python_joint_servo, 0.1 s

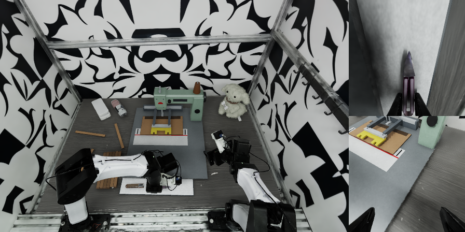R joints -8 61 22 -2 -29 -22, 295 -261 105, 71 39 -59, 48 -88 0, 89. L joints -62 108 67 -48 0 28, 146 16 25, 0 0 -100, -100 3 0, 15. Camera -132 -77 875, 64 0 -77, -2 -100 -2
right.servo_j([-0.146, 1.072, 0.378, -0.040, -0.514, -0.390])
right.gripper.move(0.089)
left.servo_j([-1.083, 1.879, 1.175, -0.838, -0.008, 0.491])
left.gripper.move(0.015)

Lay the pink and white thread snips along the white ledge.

right.gripper.move(0.090)
left.servo_j([-1.081, 1.892, 1.189, -0.847, -0.011, 0.509])
left.gripper.move(0.011)
